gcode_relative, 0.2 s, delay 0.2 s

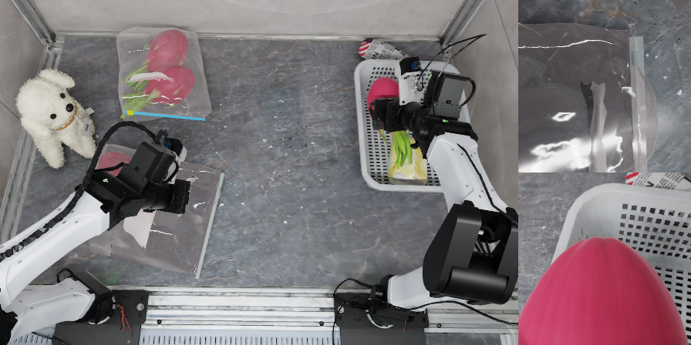R 436 -334 149, 70 16 -70, 18 -98 -5, 86. L 232 132 92, 30 -32 -90, -22 -94 26, 2. Camera -49 -31 909, 38 0 -92, 1 -100 1

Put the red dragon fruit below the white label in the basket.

T1 G91 G1 X7.5 Y-6.8 Z-28.9 A0.1 B-0.1 C0.2 S81.4
T2 G91 G1 X-1.7 Y12.4 Z0.1 A0.0 B-0.2 C2.5 S0.0
